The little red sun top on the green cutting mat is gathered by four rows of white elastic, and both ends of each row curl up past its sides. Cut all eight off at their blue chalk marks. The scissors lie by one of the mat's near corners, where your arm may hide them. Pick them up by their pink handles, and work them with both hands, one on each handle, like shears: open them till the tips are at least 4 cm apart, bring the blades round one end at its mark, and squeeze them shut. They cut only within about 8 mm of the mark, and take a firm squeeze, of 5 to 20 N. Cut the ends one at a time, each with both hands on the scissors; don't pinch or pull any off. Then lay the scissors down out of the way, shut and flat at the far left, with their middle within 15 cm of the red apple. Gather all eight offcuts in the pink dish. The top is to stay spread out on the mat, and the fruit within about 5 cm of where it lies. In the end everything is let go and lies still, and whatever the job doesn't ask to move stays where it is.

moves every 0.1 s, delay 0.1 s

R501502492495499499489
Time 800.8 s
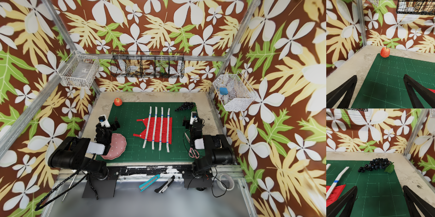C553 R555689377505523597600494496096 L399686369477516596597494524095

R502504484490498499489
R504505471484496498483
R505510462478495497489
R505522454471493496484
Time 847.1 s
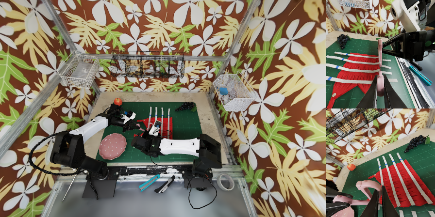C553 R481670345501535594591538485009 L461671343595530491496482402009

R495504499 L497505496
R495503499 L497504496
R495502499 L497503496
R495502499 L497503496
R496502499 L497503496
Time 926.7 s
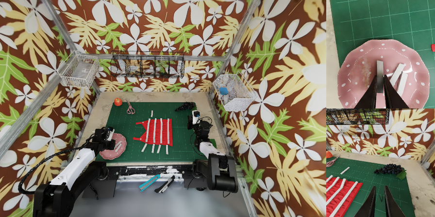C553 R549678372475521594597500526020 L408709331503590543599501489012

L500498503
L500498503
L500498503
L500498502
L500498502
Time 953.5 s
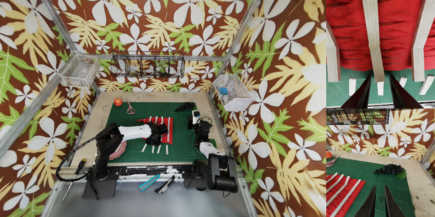C553 R549678372475521594597500526020 L484715328500600503599501489037

L495501479497497501500
L494500489497497501492
L493500490497498501492
L493500490497498501467
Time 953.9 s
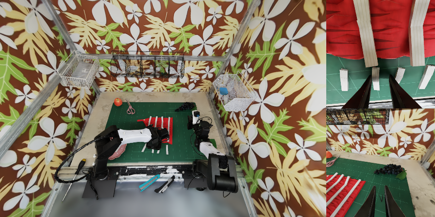C553 R549678372475521594597500526020 L485715325500600503599500490032

L492500489496498502471
L494500491496499502489
L494500492497499502489
L494500492497500502489
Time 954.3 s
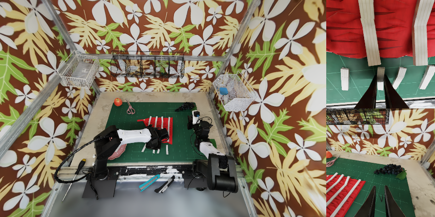C553 R549678372475521594597500526020 L484715324500600503600500492012

L495489493497500501490
L497478495
L483465499
L471454503
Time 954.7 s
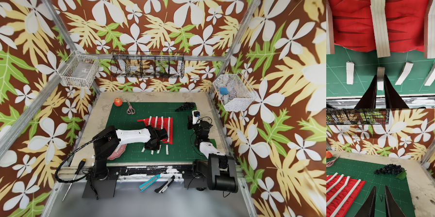C553 R549678372475521594597500526020 L481712321497600499600503492012

L462460504
L454474504
L453489502499503503490
L468498501499504503490
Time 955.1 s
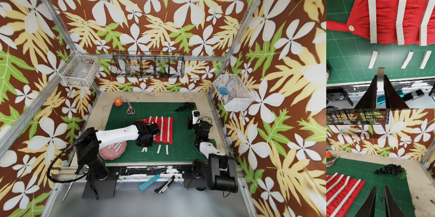C553 R549678372475521594597500526020 L467700323500600501600500495012

L471497502500504501490
L469496504501504500490
L461495505501504500490
L472495506502504499490
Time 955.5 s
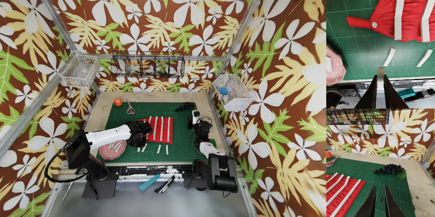C553 R549678372475521594597500526020 L456700323499600499600501496012

L472497505502505500490
L469499505501505500490
L460499506501504500490
L471498506502504500490
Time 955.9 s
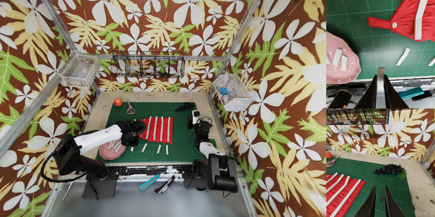C553 R549678372475521594597500526020 L444699323499600500600501496012

L472499504502505500490
L469501505501506500490
L460502506501505501490
L471501506501505500490
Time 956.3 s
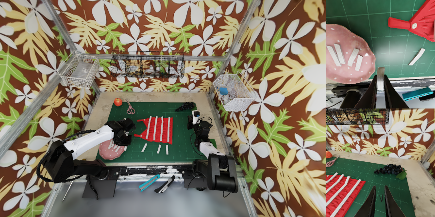C553 R549678372475521594597500526020 L435699324499600500600501497012

L473502505501507500490
L468504505501507500490
L460505506501506500490
L472503506502506500490
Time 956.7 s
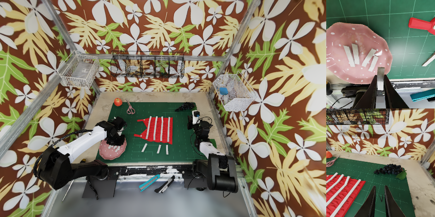C553 R549678372475521594597500526020 L421700324499600500600501498012

L474504506502508500490
L470507506502508500490
L463509508502506500490
L473507509503507500490
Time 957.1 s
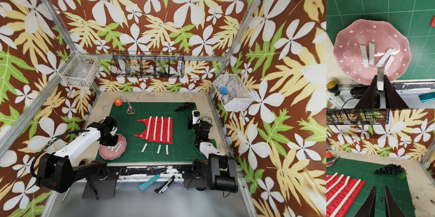C553 R549678372475521594597500526020 L412702324499600499600501498012

L481509511504509500490
L485511512504508500490
L485513512504506500490
L486512512504505501490
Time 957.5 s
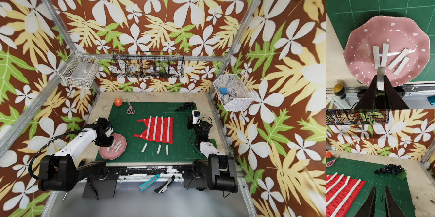C553 R549678372475521594597500526020 L405704324499600499600501496012

L489511512503505501490
L490509511503505501490
L491508511503504501490
L491508510503504501490
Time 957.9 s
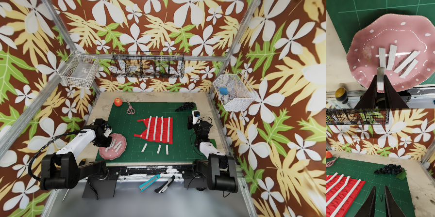C553 R549678372475521594597500526020 L401707324499600500600501495012

L491508510502503501490
L491508510502503500490
L494506509502503500490
L496504509502503501490
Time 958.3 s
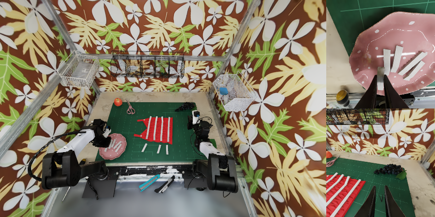C553 R549678372475521594597500526020 L399709324500600500600500494012

L497503509502503501490
L498503508502503501490
L498503508502503501490
L498503507
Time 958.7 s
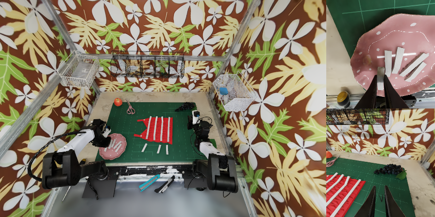C553 R549678372475521594597500526020 L399709325499600500600501494012

L498502507
L499501505
L499500503
hold
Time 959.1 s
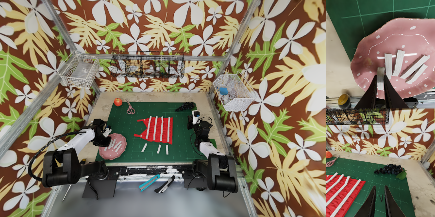C553 R549678372475521594597500526020 L399710326499600501600501492012

hold
hold
hold
L500499500500499500515
L500499500500499500515
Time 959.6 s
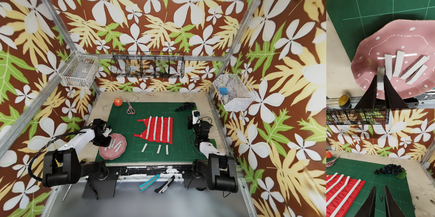C553 R549678372475521594597500526020 L399710326499600502600501491013

L499499500500499500512
hold
hold
hold
